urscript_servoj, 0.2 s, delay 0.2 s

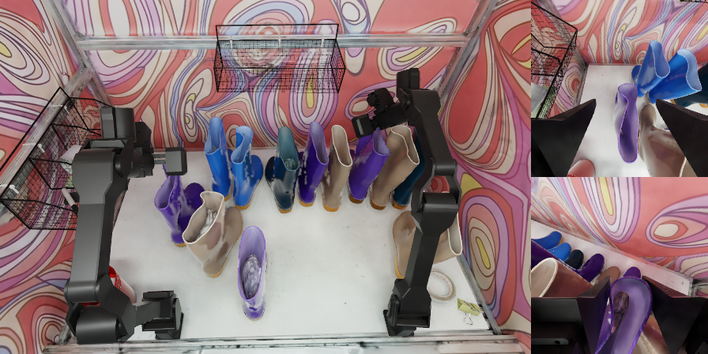R joints -4 119 127 -62 -20 -22, 519 -278 256, 57 31 -76, 43 -90 -4, 40. L joints 2 68 93 -70 0 0, 287 312 348, 71 1 -71, 2 -100 0, 86. Camera -208 43 874, 64 0 -77, -1 -100 -1
servoj([-0.0629, 2.0746, 2.2129, -1.0777, -0.3522, -0.3775]) # right
rq_move(135) # right
servoj([0.0277, 1.1826, 1.6169, -1.2192, 0.0044, 0.0002]) # left
rq_move(0) # left

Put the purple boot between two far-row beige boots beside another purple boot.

servoj([-0.0624, 2.1127, 2.3398, -1.1629, -0.3463, -0.3703]) # right
rq_move(255) # right
rq_move(1) # left
